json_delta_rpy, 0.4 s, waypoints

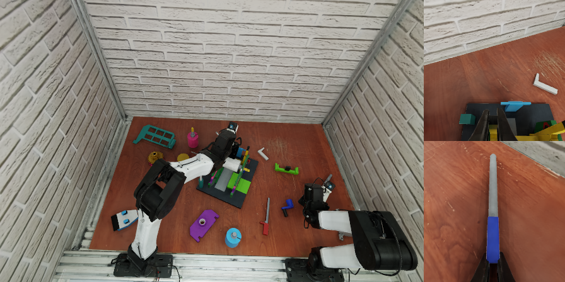R 273 -386 19, 57 -50 -65, -68 -74 -2, 12. L 475 -8 147, 79 -34 -51, -40 -92 0, 10. Camera -111 93 905, 61 -2 -79, 2 -100 4

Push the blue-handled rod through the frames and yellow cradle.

{"right": {"position": {"x": 0.2, "y": -0.7, "z": 26.4}, "rotation": {"roll": -0.5, "pitch": 0.2, "yaw": -0.4}, "grip": 0.00}, "left": {"grip": 0.00}}
